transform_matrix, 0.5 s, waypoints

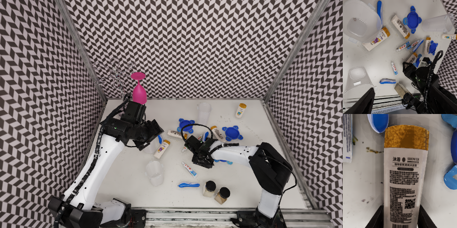R 265 -72 14, 22 -8 -97, -34 -94 0, 41. L 270 162 262, 38 -41 -83, 40 -74 54, 80. Camera -112 75 887, 63 2 -78, 1 -100 -2
right matrix: 0.913 -0.341 0.225 0.265 -0.332 -0.940 -0.080 -0.072 0.239 -0.002 -0.971 0.014; gripper: 0.041
left matrix: 0.835 0.402 0.376 0.270 0.538 -0.737 -0.408 0.162 0.113 0.543 -0.832 0.262; gripper: 0.080

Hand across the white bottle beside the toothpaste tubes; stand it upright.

right matrix: 0.895 -0.037 0.445 0.283 -0.077 -0.994 0.072 -0.045 0.440 -0.099 -0.892 0.090; gripper: 0.037
left matrix: 0.807 0.576 0.129 0.300 0.582 -0.740 -0.337 0.088 -0.099 0.347 -0.933 0.242; gripper: 0.081
